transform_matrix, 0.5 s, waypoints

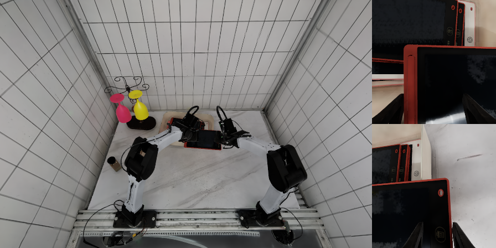R 414 -148 96, 55 14 -82, -14 -96 -26, 37. L 427 27 94, 44 -20 -88, -10 -98 18, 73. Camera -119 51 892, 63 0 -77, -1 -100 -1
right matrix: 0.826 -0.138 0.547 0.414 -0.255 -0.956 0.144 -0.148 0.503 -0.259 -0.825 0.096; gripper: 0.037
left matrix: 0.893 -0.103 0.439 0.427 -0.013 -0.979 -0.204 0.027 0.450 0.176 -0.875 0.094; gripper: 0.073

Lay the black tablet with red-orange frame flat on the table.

right matrix: 0.837 -0.112 0.535 0.402 -0.230 -0.960 0.158 -0.162 0.497 -0.255 -0.830 0.130
left matrix: 0.897 -0.089 0.433 0.418 0.001 -0.979 -0.202 0.041 0.441 0.182 -0.879 0.132; gripper: 0.072
